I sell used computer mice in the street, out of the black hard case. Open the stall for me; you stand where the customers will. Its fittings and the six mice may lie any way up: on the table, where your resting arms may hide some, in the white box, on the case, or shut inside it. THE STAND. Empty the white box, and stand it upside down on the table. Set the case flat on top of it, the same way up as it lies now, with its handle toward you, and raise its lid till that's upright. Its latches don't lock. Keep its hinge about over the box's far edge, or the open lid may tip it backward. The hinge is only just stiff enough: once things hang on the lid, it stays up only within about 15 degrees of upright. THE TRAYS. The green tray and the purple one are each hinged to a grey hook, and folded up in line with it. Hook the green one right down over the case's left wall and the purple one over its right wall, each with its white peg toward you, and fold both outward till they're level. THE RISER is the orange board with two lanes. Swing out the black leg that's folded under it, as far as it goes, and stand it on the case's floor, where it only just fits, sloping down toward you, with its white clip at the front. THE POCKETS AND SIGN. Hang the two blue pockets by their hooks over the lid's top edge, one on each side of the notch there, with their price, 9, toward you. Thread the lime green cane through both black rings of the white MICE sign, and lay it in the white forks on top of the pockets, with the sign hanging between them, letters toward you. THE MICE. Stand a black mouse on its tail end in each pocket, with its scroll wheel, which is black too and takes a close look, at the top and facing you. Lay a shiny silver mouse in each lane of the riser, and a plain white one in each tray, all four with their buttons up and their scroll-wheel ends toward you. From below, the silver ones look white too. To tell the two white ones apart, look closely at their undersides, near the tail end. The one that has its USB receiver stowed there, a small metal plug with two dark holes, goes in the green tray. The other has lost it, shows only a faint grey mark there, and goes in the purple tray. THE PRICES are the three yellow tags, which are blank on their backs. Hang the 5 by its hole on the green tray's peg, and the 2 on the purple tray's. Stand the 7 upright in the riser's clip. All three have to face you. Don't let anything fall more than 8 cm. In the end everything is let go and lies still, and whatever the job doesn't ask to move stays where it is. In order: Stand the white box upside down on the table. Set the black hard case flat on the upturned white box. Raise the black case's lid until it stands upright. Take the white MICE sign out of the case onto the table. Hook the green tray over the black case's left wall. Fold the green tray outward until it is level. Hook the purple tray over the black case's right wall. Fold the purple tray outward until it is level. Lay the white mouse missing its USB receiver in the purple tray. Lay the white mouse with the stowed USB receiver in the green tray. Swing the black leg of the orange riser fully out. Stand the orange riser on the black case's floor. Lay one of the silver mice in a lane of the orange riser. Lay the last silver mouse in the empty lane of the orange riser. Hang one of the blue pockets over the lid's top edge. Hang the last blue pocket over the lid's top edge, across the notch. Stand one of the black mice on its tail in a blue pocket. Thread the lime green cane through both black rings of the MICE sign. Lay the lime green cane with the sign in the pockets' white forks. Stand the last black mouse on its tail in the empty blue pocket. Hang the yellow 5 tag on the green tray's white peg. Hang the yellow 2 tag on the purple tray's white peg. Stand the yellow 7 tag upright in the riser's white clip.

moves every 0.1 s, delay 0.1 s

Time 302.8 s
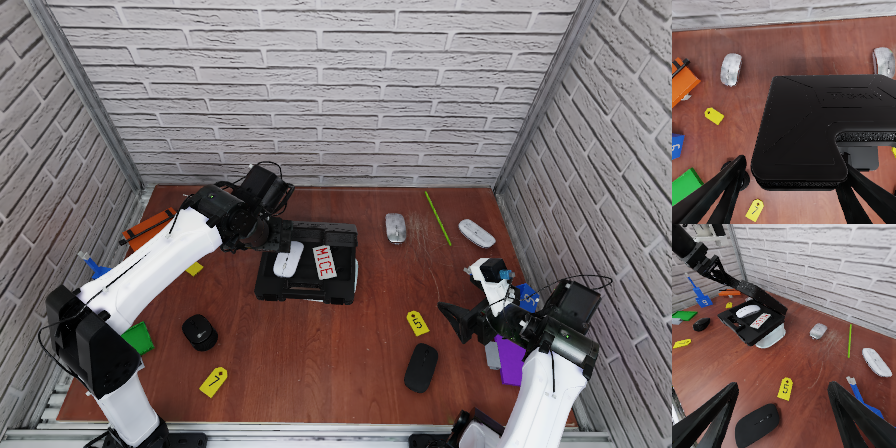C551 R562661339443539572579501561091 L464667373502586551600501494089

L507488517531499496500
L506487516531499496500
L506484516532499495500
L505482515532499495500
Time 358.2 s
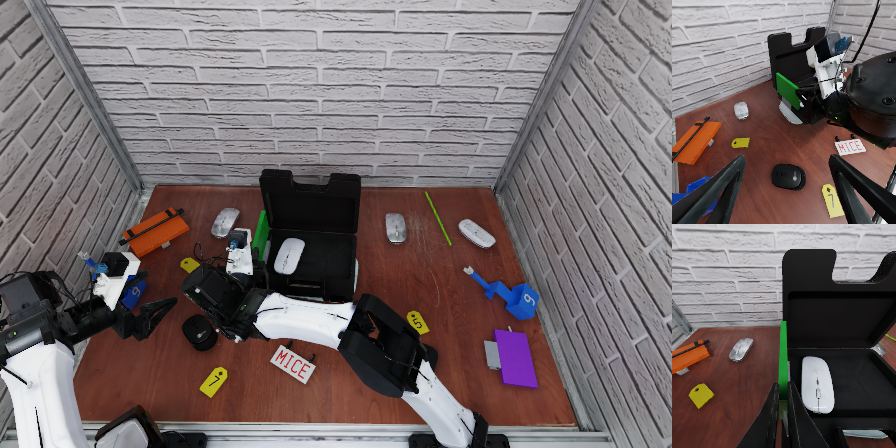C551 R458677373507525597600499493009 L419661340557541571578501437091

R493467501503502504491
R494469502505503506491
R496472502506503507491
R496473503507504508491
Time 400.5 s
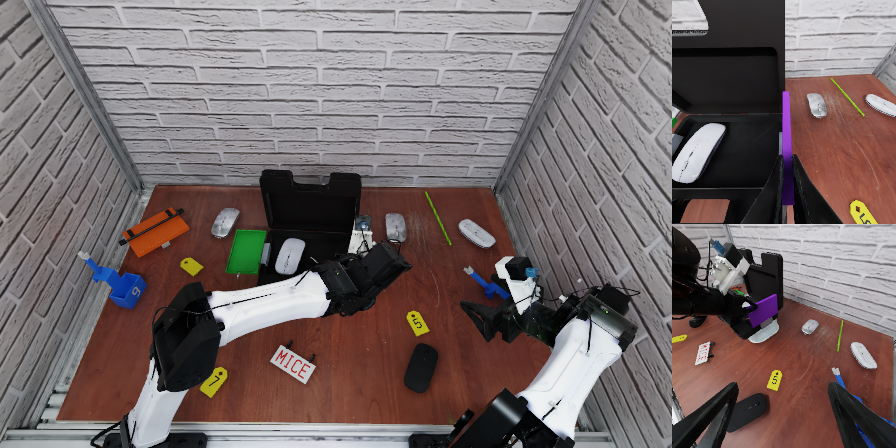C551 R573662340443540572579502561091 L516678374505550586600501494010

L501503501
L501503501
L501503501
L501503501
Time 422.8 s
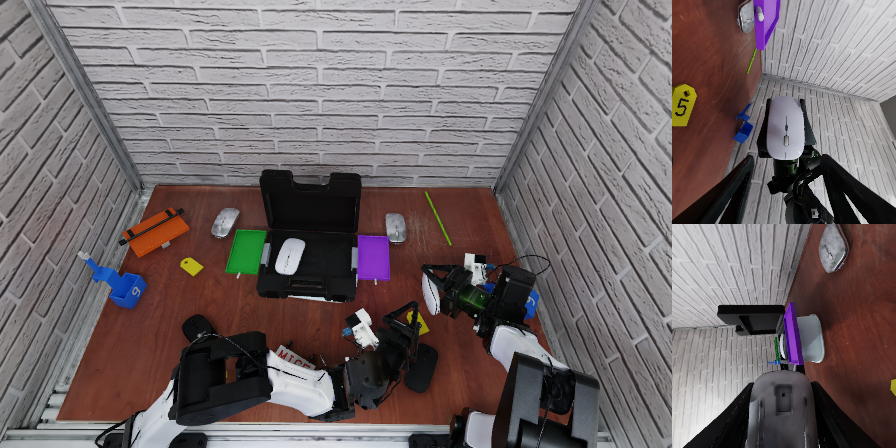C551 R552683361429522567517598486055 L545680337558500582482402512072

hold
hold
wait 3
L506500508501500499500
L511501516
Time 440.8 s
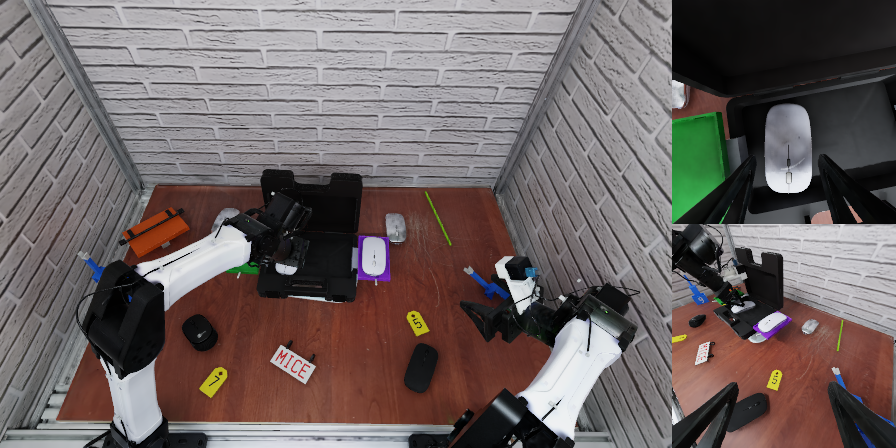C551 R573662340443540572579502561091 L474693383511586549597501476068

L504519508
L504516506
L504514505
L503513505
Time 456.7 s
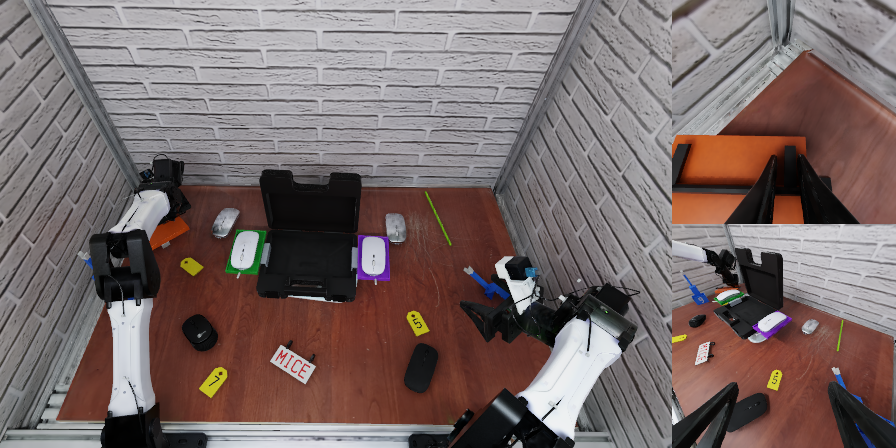C551 R573662340443540572579502561091 L378714432458579544574501568024

L502498505502503500500
L502499504501503500500
L502500503
L502500502
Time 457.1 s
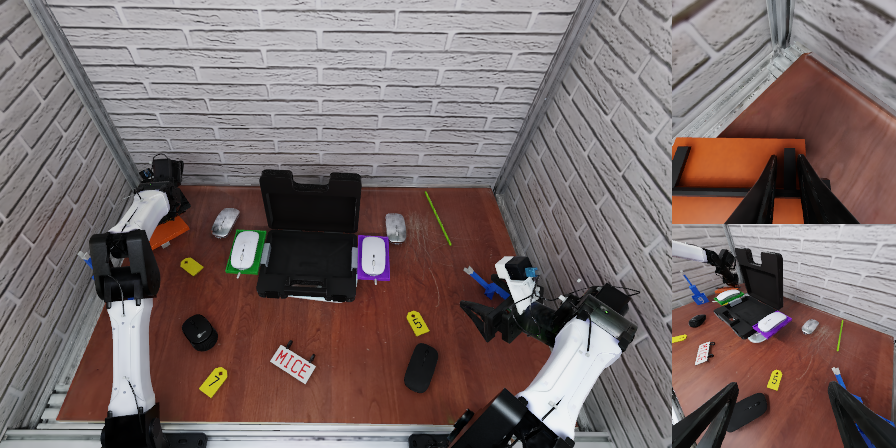C551 R573662340443540572579502561091 L378714433458578545574501567024

L502500502
hold
hold
hold
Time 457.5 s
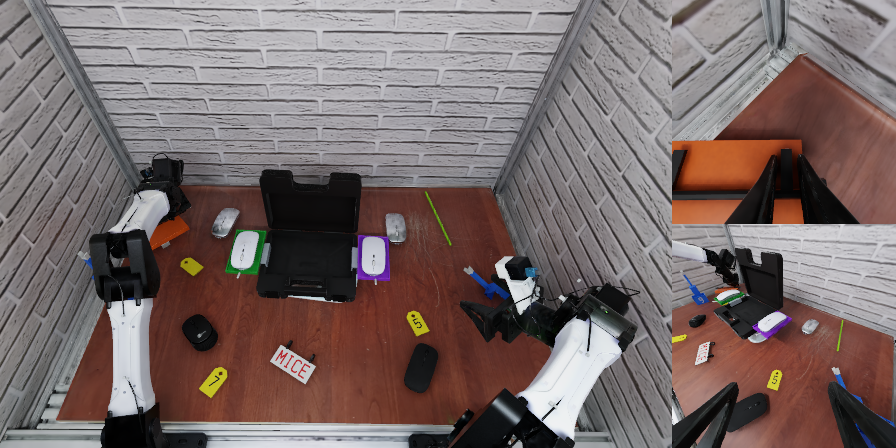C551 R573662340443540572579502561091 L379714434459578547575500566024

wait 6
L500502499
L500503499
L500503499
hold
L500500500501500500476
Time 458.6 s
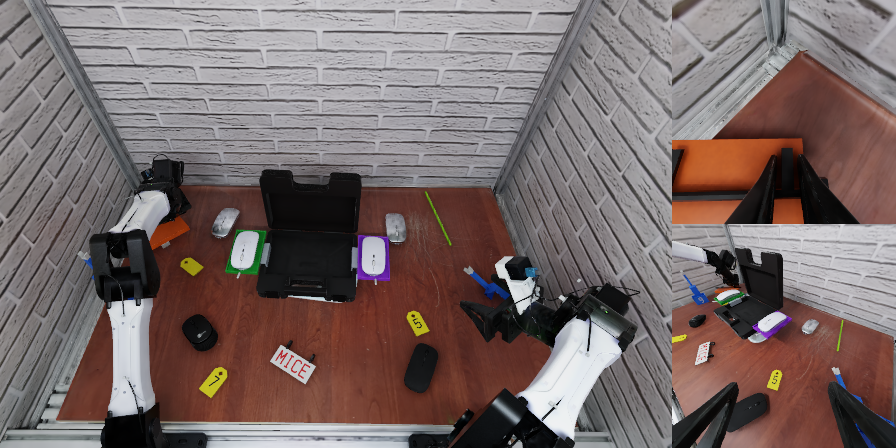C551 R573662340443540572579502561091 L379715433459579546575501566024

L500499501501500500476
L499498500501500500489
L500498500500500500489
L500498500500500500489
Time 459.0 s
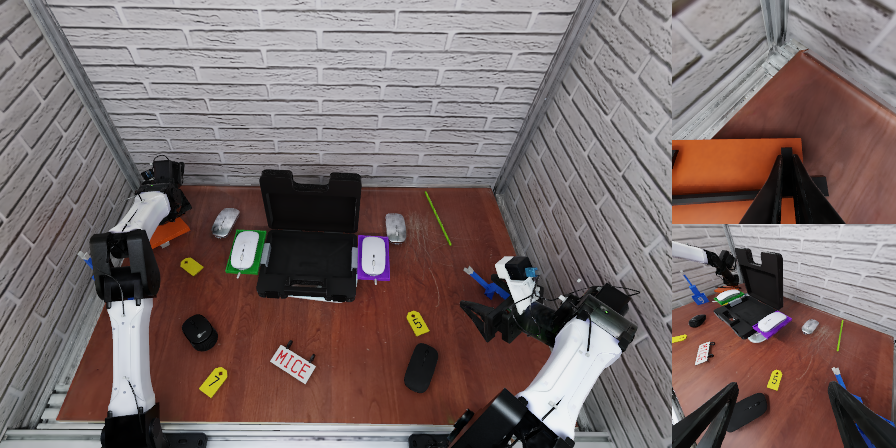C551 R573662340443540572579502561091 L379715433459578546575500566011

L500493499
L501489498
L503482496
L506474493
L508466490
L511458488
L513450487
L515445486504499500490
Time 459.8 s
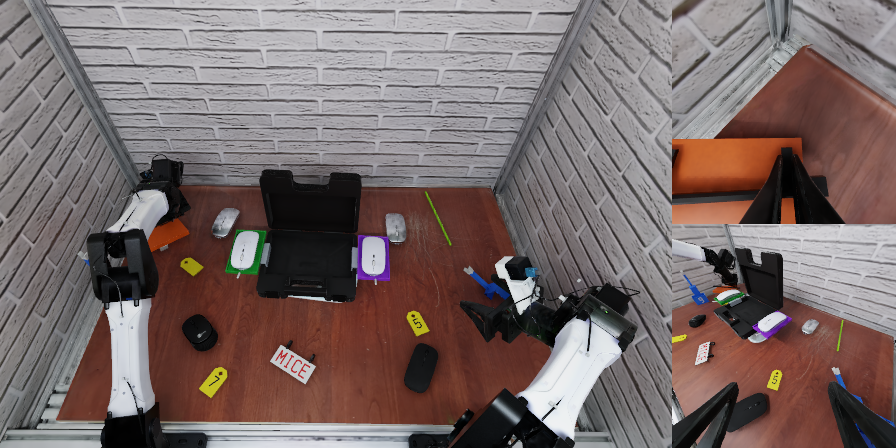C551 R573662340443540572579502561091 L379712430459580544575502566011

L517445486504499500490
L518447486503499500490
L516449486
L514451484
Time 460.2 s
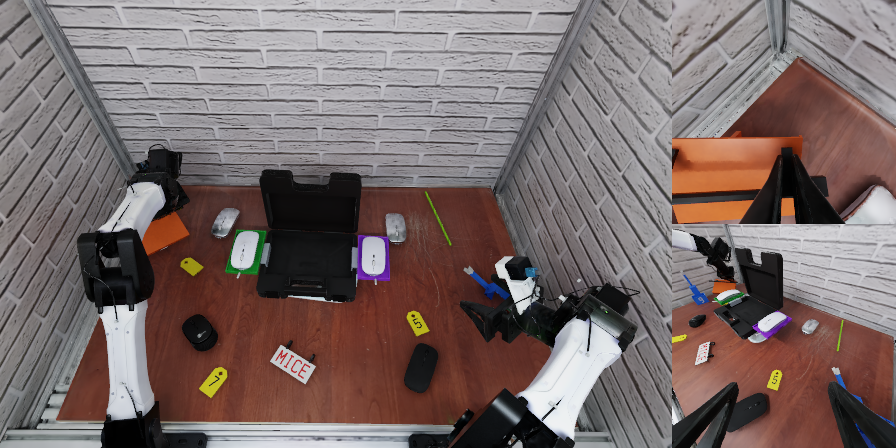C551 R573662340443540572579502561091 L383701427460580545576500565011

L510460487
L506466492503498502490
L503470496504498502490
L501474498504498502490
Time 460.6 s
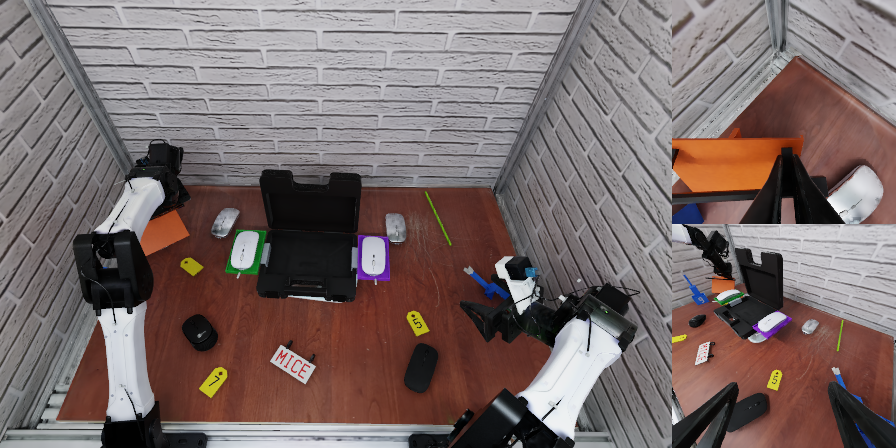C551 R573662340443540572579502561091 L386696424461581544576501565011

L501475498504498502490
L501475499504498502490
L502476499504499502490
L501481501504499502490
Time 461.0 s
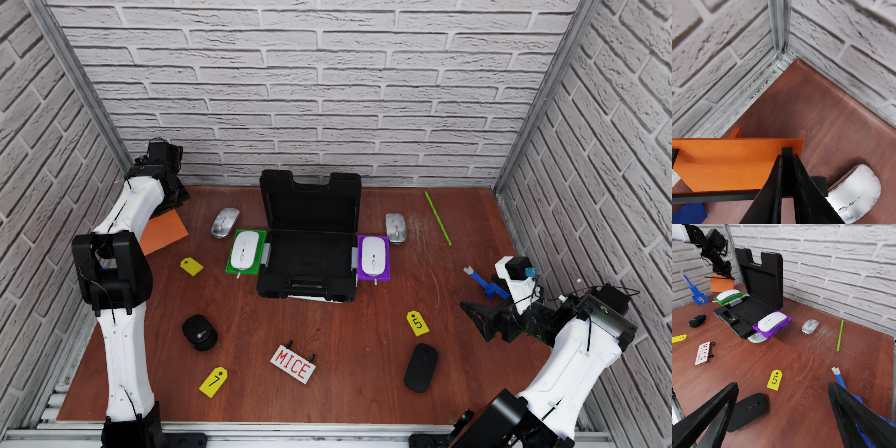C551 R573662340443540572579502561091 L386694423460580544575501566011

L500488502
L499496502
L499501502
L500502502
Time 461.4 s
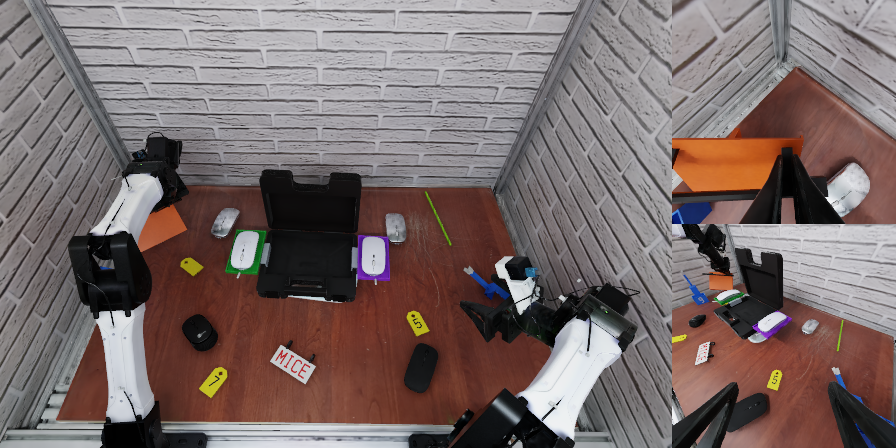C551 R573662340443540572579502561091 L386689423458578546575501566011

L500502502
L500503501
L500504501
L500504501
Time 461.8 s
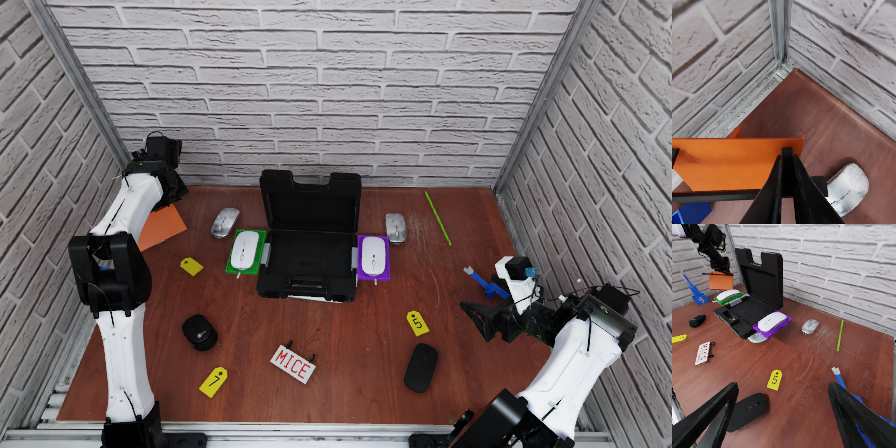C551 R573662340443540572579502561091 L386689423458578547575500567011

L500504501
L500504501
L500503501
L500503501
R490506496496495504460 L510496492501504496490
R479511493492491508460 L520488484502508493490
R480510493493491507460 L520488483502508493490
R475512491491490508478 L526474483505511492490
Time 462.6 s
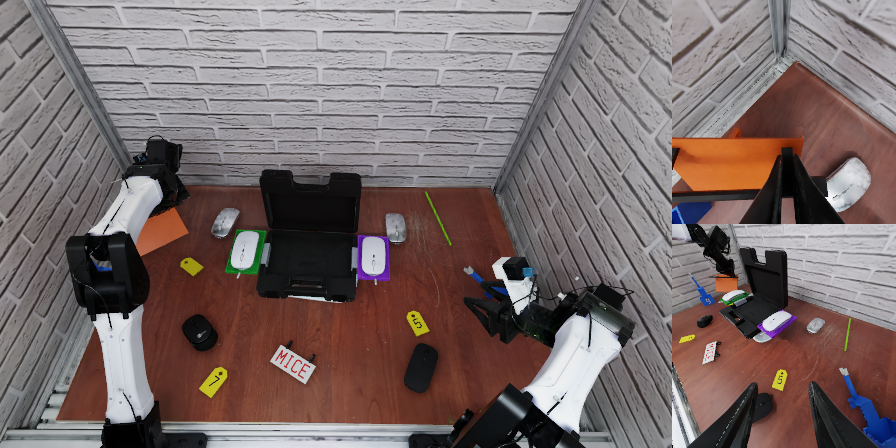C551 R570664339439540568576508564048 L388690420461580546576499565011

R472513489490488509486 L530468484507513491490
R477511490491490508500 L526477485505512493490
R476512489490490509500 L528477483505513492490
R473513488490489510500 L531478481505514491490
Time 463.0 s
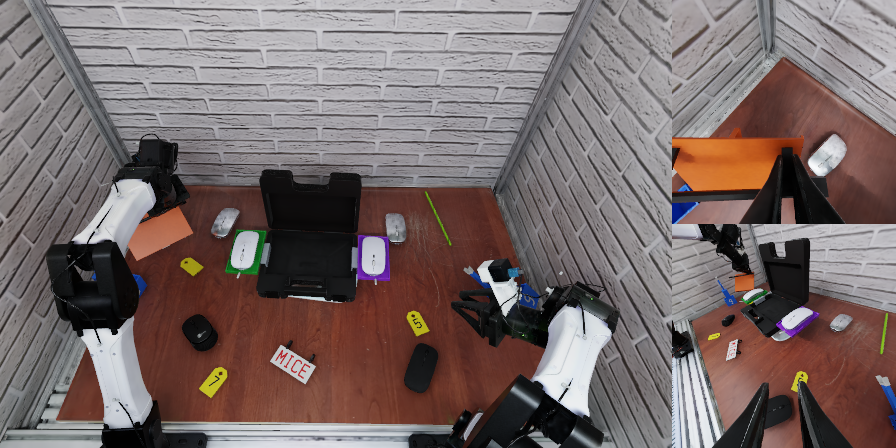C551 R563667337428540557568520571031 L395683415471580553580490559011

R476511490492490508500 L526485483503512492490
R475511490490490509500 L529480482504513492490
R473510489490489510500 L532477481505515491490
R477508491492491509500 L527484482503513492490
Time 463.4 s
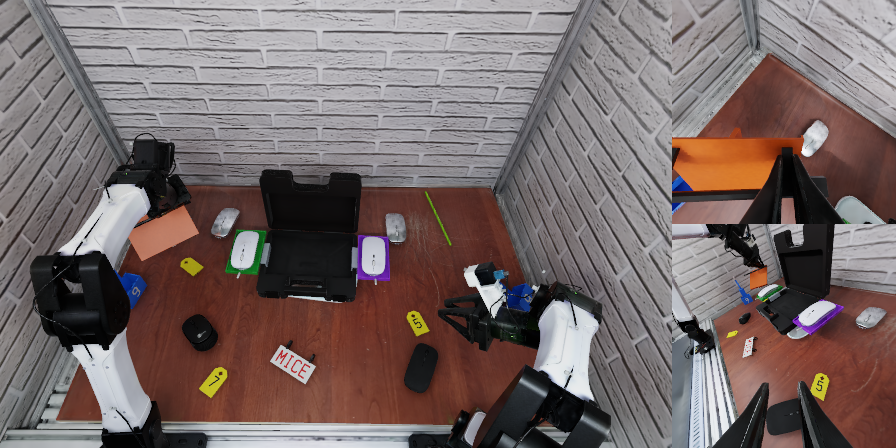C551 R555671335420539545558531576030 L401677410481579558584482551011

R476509490490491510500 L529481480504514492490
R474509490490490511500 L532479479504515491490
R478506491492491510500 L527486481502513493490
R477508491490491511500 L530482479503514492490
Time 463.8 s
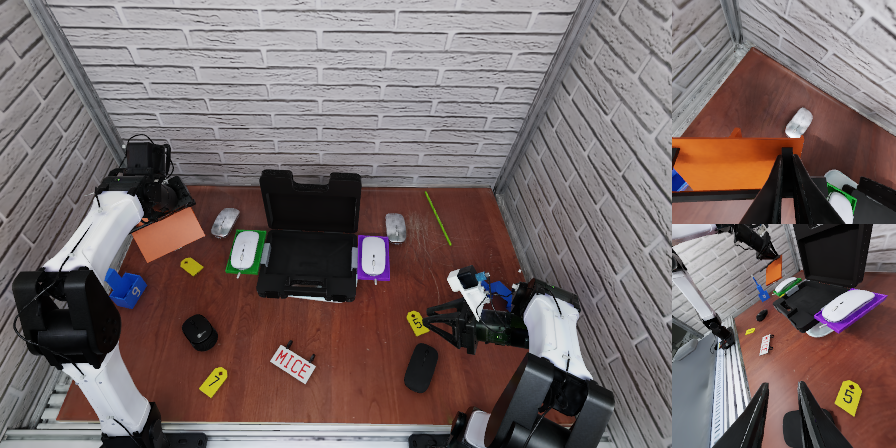C551 R547676332412535531545543578030 L408671405493578563587474542011

R475507491490490511500 L532481476503515491490
R478506492492492510500 L527488478502513492490
R477507491491491510500 L530484476503514491490
R475508492491491511500 L533483474503515491490
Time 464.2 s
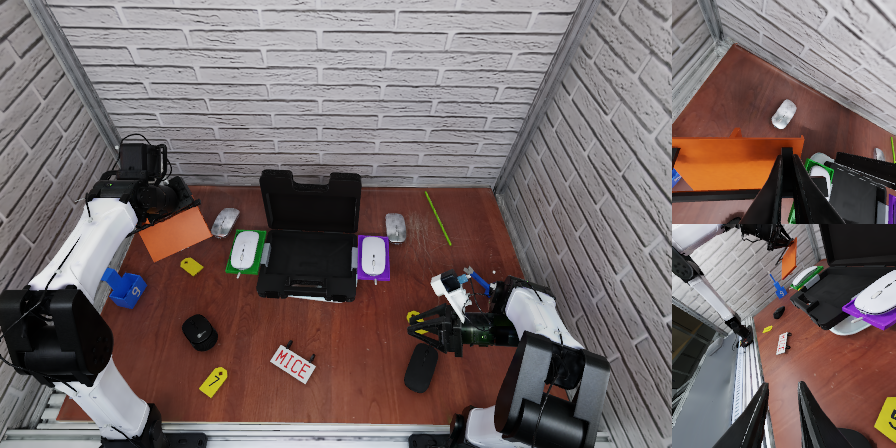C551 R540679329406529518532555577030 L414665400504575566588467533011

R479506493493492509500 L528488478501513492490
R478508493493491509500 L531484476502514491490
R477508494493491510500 L533483473503515491490
R481507495494492509500 L528489476501513492490
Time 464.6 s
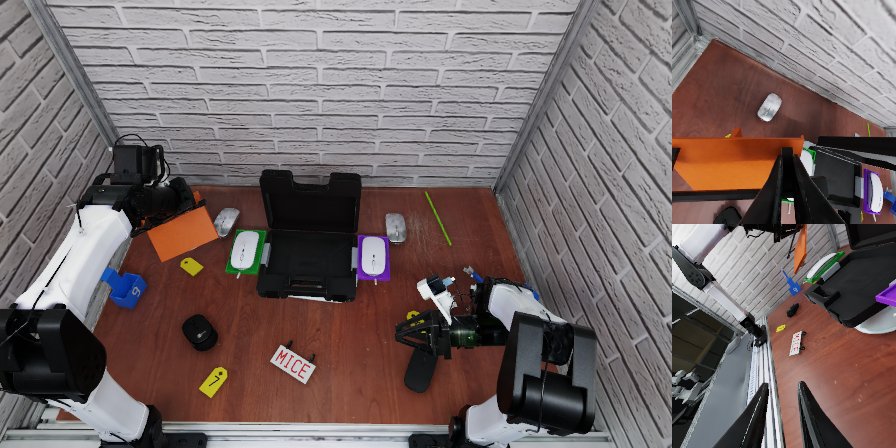C551 R533682326403522505519565574030 L421660394515572568588459524011

R478509493493491509500 L531486473502515491490
R476508493493491510500 L533484472502516490490
R480505493493493509500 L528491475501514492490
R489501496496496506500 L531487473502515491490
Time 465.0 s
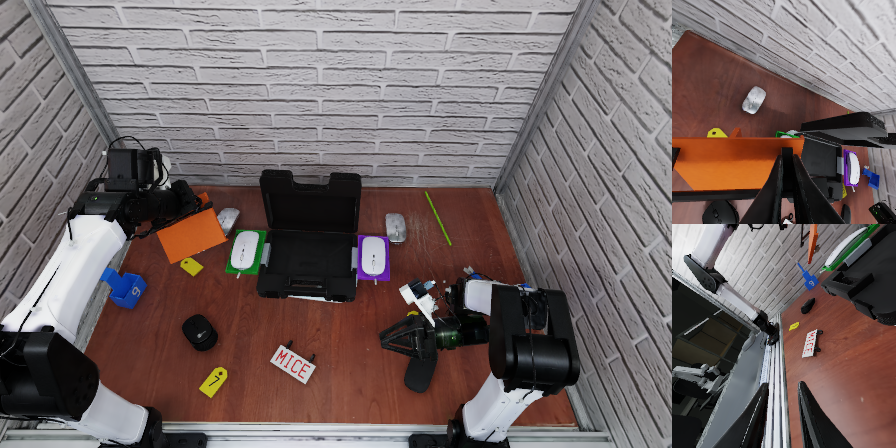C551 R525687323401513492504573569030 L428655388527568569587452514011

R497495500 L533485471503516491490
R500494500 L528490475502513492490
R500495500 L531487473502515491490
R500496500 L533485471503516490490
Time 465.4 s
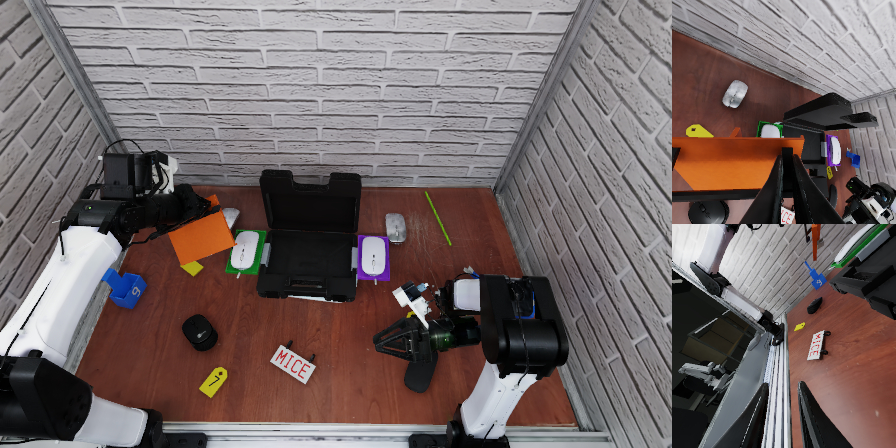C551 R523687323401509490500572569030 L435650382538563568584446503011

R500497500 L528490476502513491490
L531488472502514490490
L533484471503515489490
L528487476503513490490
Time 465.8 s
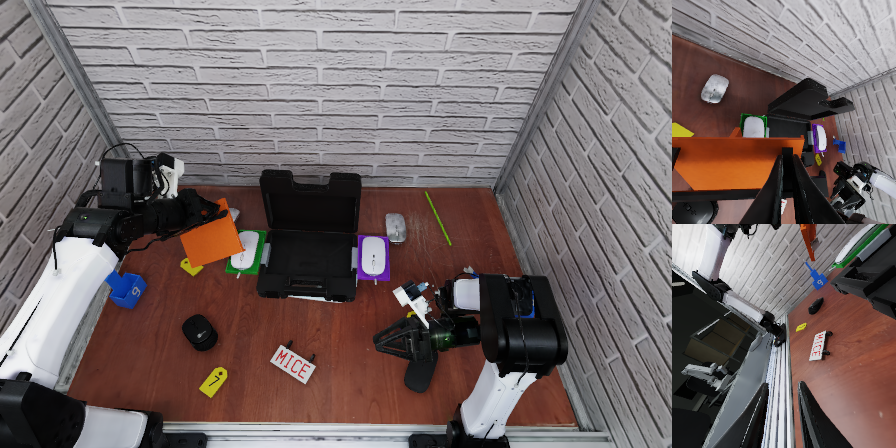C551 R523686323401508490499574568030 L442646376548558565580441493011

L531484474504514489490
L533483473504515488490
L529487477503513490490
L531484474504515489490
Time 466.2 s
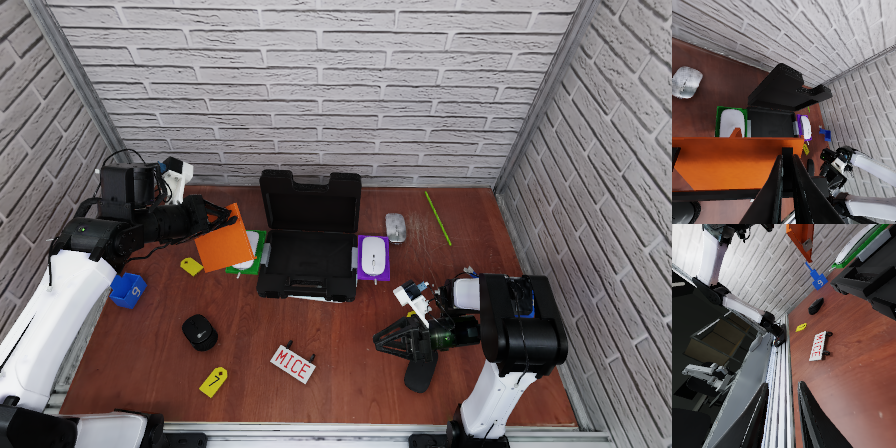C551 R523686323401508490499574568030 L450642369559553561574435484011

L532483472505515488490
L527487476504513489490
L530485473505515488490
L532484472506516487490
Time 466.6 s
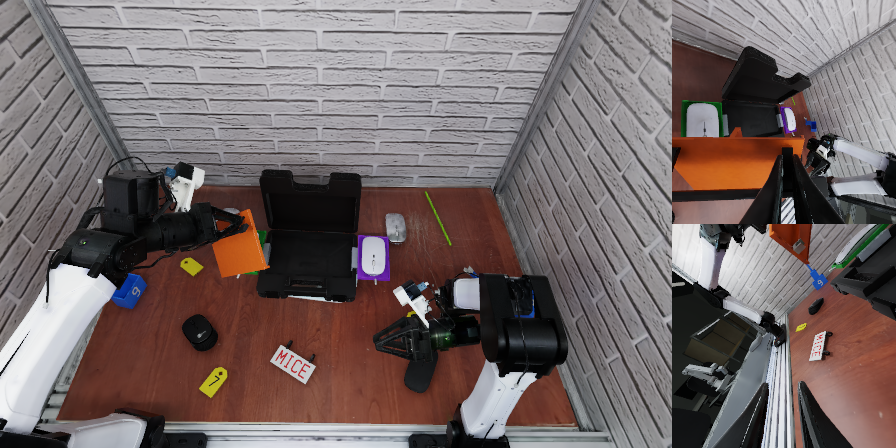C551 R523686323401508490499574568030 L458638362569545556567430474011

L528488476504514489490
L530486473505515488490
L532485472506515487490
L527488475505514489490
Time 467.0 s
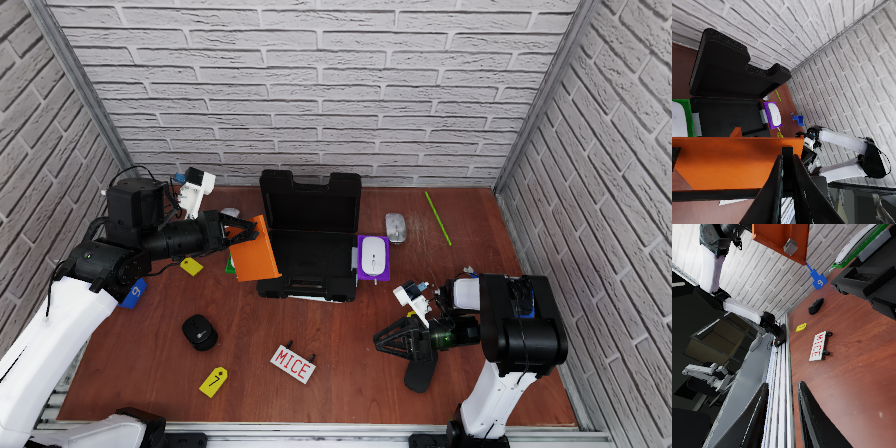C551 R523686323401508490499574568030 L465636356578537550558426465011

L529488472506515488490
L530487471507515487490
L525491475506513489490
L528491472506515488490
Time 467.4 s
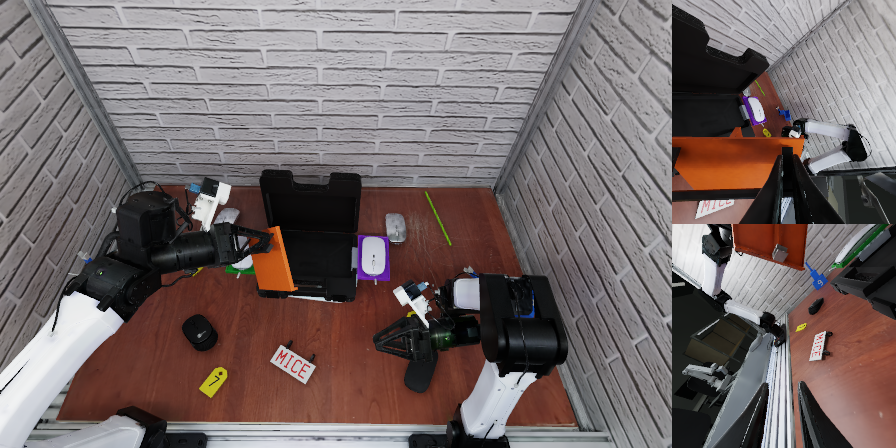C551 R523686323401508490499574567030 L474635348586529542546423457011

L529491471507515487490
L523494476506513489490
L526497472507514488490
L526497471508514487490
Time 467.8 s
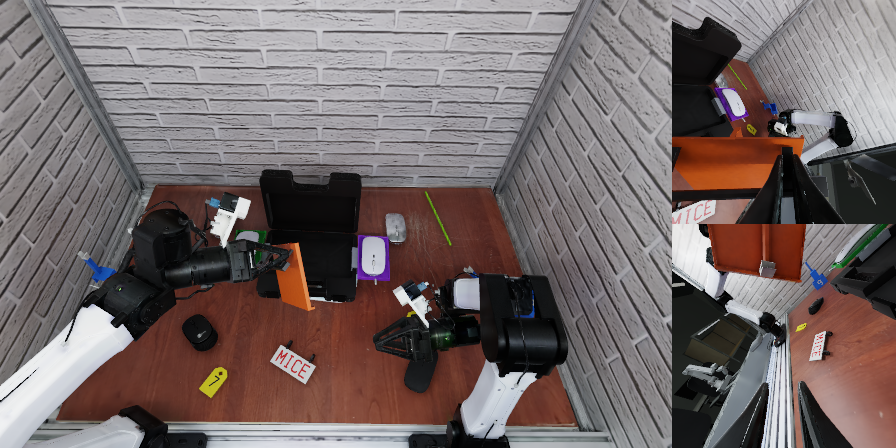C551 R523686323401508490499574567030 L482636341592520532535420450011

L521498476507512489490
L522501474508513489490
L523502475509513487490
L518504479507511490490
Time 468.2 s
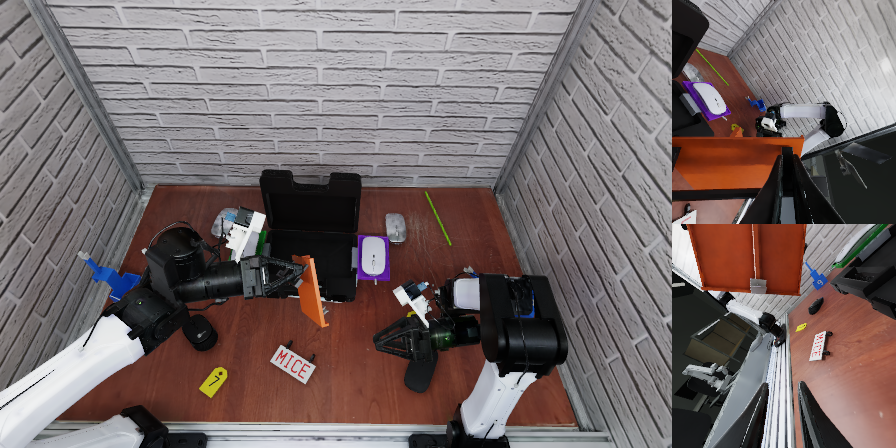C551 R523686323401508490499574567030 L489639335597511524523420444011

L519511478506511490490
L519514480507510489490
L515512483506509491490
L515518483506509492490
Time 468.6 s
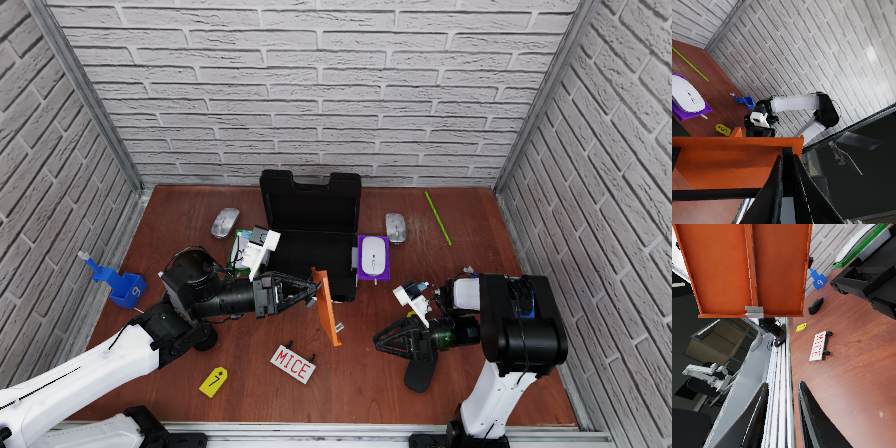C551 R523686323401508490499574567030 L495645329599504515512420441011

L513517484507508490490
L510514485507507491490
L509519486505507493490
L506514488507506492490
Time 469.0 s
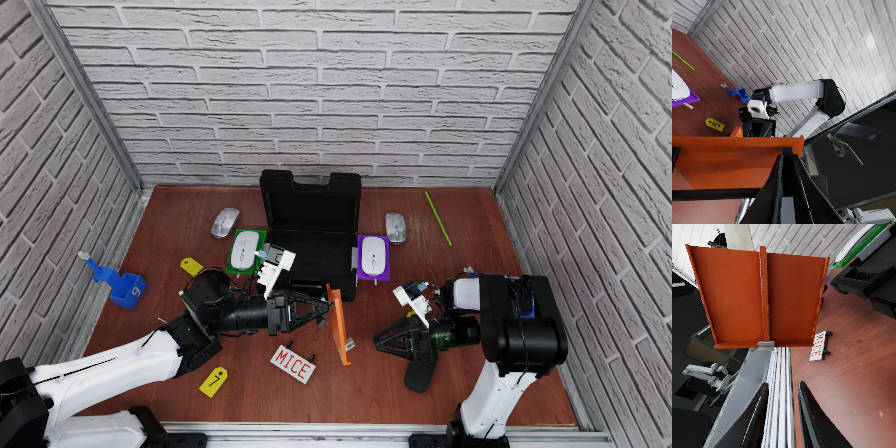C551 R523686323401508490499574567030 L500654326600499509505421439011

L505515488507505492490
L503512489505505495490
L502507489505504495490
L501504491505504494490
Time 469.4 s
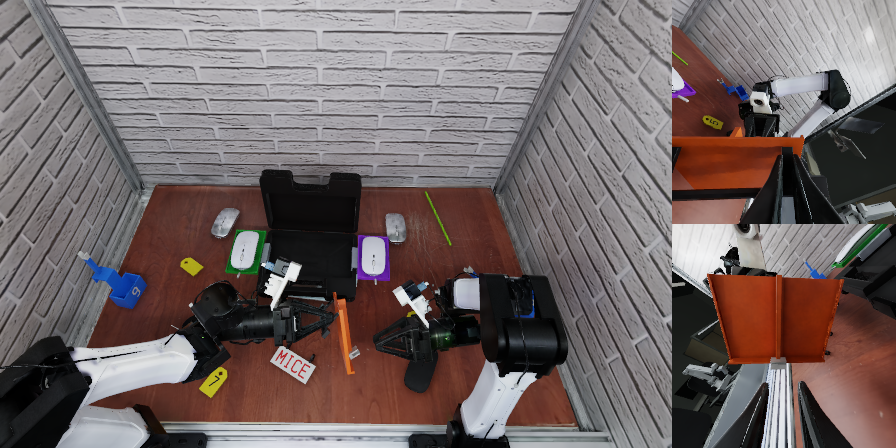C551 R523686323401508490499574567030 L502660324600496507501422438011

L501510490504504496490
L500513491502504498490
L500509491503504497490
L500507491503504497490
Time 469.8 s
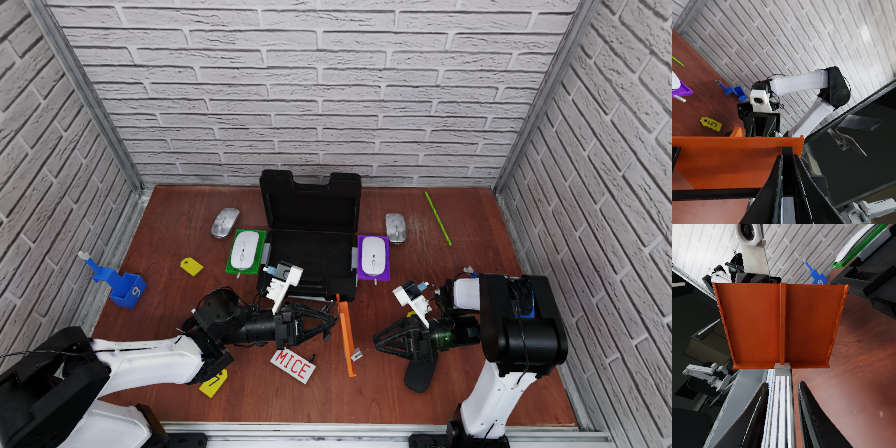C551 R523686323401508490499574567030 L502663324600493506498423436011

L500510490503504498490
L500510489502504498490
L500508490502504498490
L499505492502503498490
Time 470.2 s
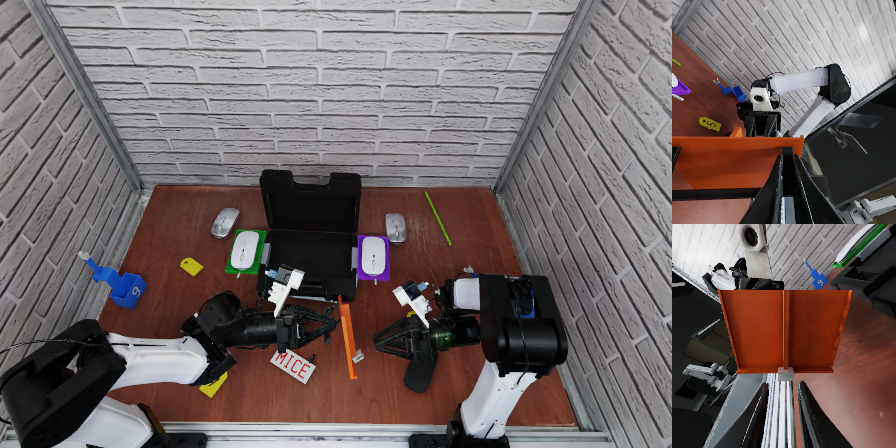C551 R523686323401508490499574567030 L503665323600492505497424435011

L498503492502503499490
L498502492502503499490
L498503492501503500490
L498503492501503500490
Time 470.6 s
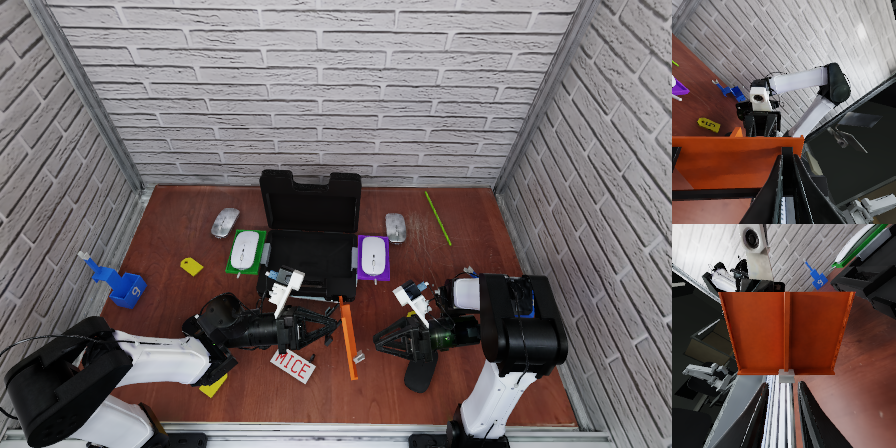C551 R523686323401508490499574567030 L503665323600491504496424435011

L498503493
L499502495
L500500497
hold
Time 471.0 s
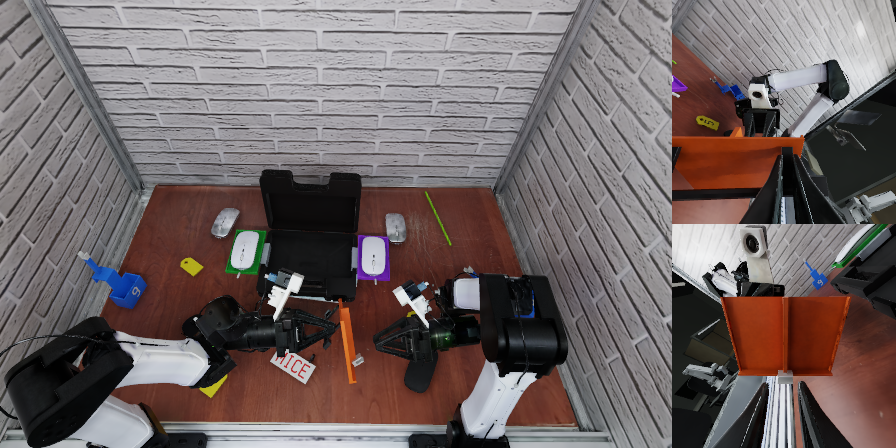C551 R523686323401508490499574567030 L503666322600491503495424435011

hold
hold
hold
hold
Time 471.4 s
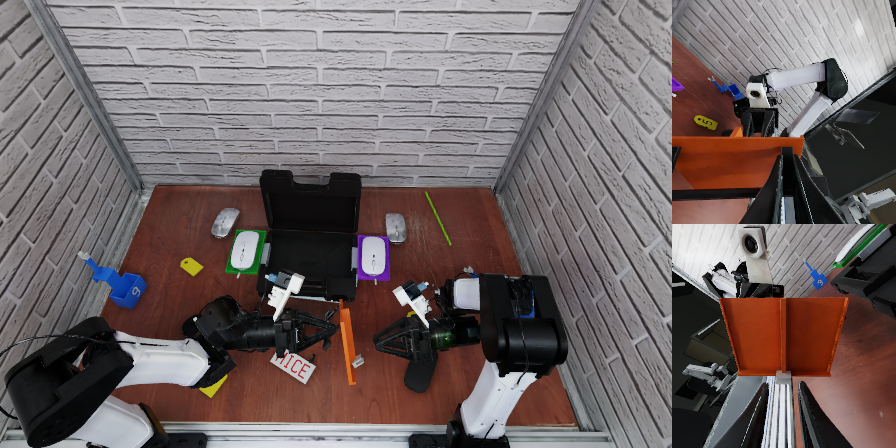C551 R523686323401508490499574567030 L503666321600491502494425435011

R489500500
R480499501
R481498501
R481498505503502501500
R483501511501503502500
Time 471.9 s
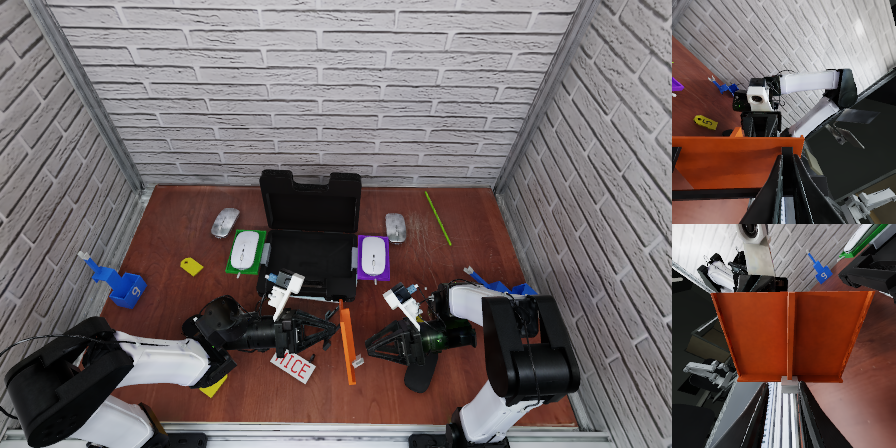C551 R519686320401511487500574567030 L503666321600491502494425435011

R483500511501502503500
R486495513503502504500
R487492514504502504500
R488491513506501504500
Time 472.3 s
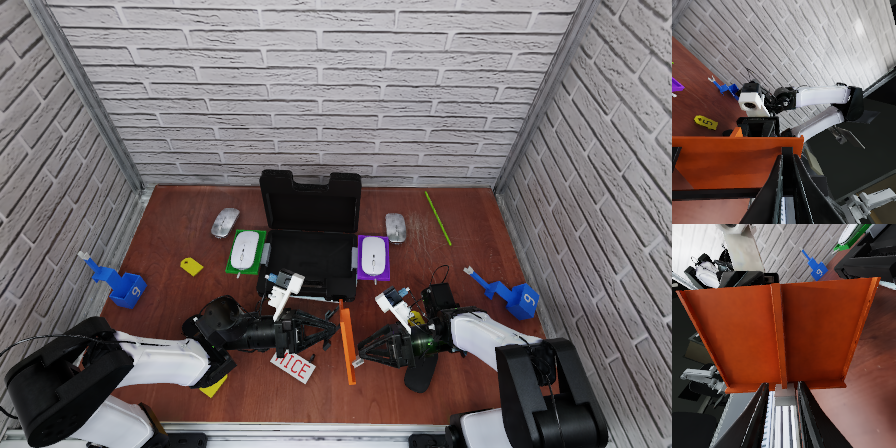C551 R515689320401513489503577563030 L503666321600491502494425434011

R488490510507500504500
R488490509509500503500
R489490507510500503500
R490489507511500503500
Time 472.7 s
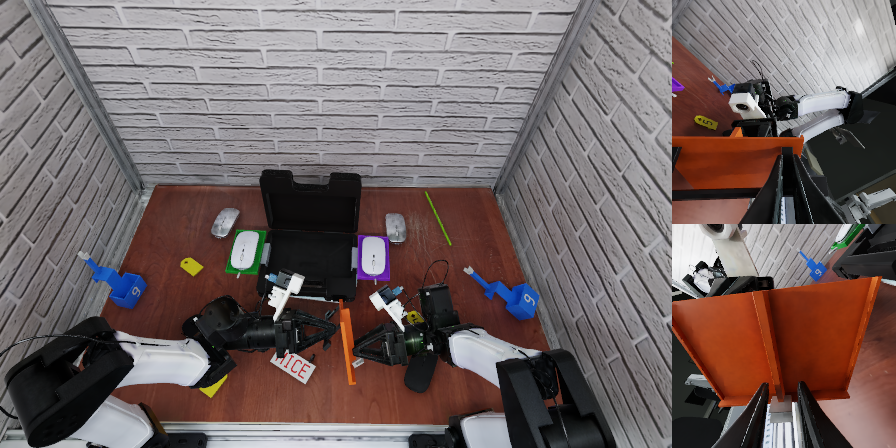C551 R512689321401512489503580560030 L503666321600491502494425434011

R494489507511500503500
R496489505511500503500
R497491504510500503500
R498492502510500503500
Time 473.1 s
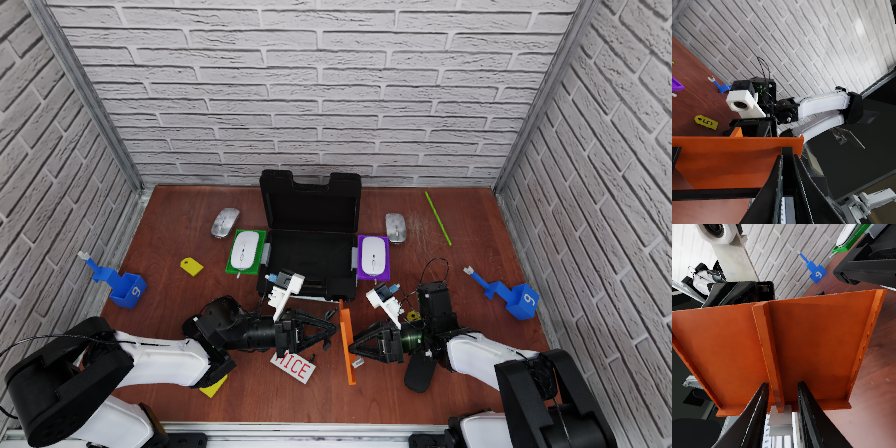C551 R510689322401511490503580561030 L503666321600491502494425434011

R498493501510500503500
R498493501510499502500
R498492502509499502500
R499492502509499502500
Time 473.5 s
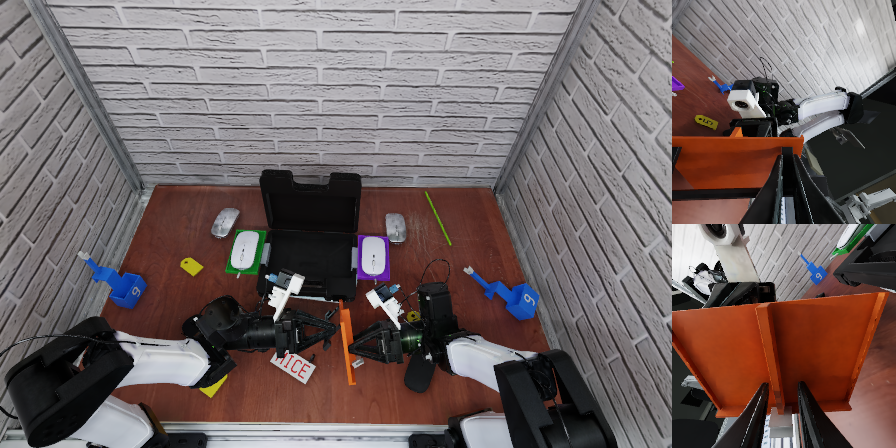C551 R510688322401511490502579562030 L503666321600491502495425435011

R499493503507500502500
R499495503506500501500
R499497501503500501500
R500500500
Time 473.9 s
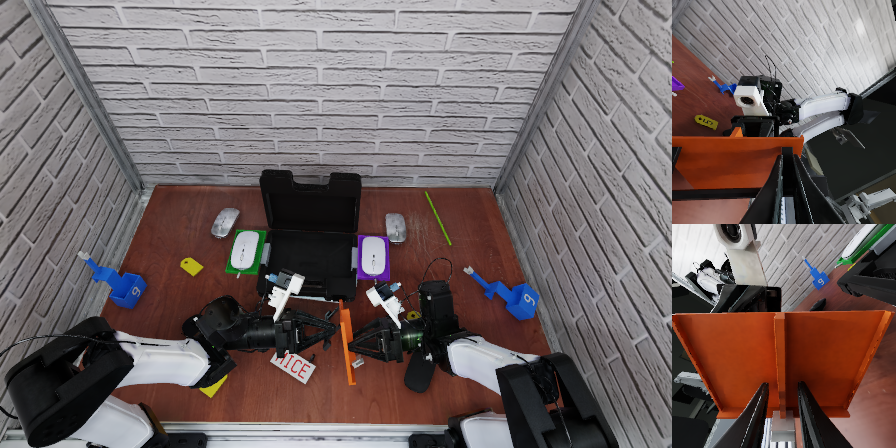C551 R510687323401510491501574567030 L503666321600491502495425435011

hold
hold
R501502499
R501502499
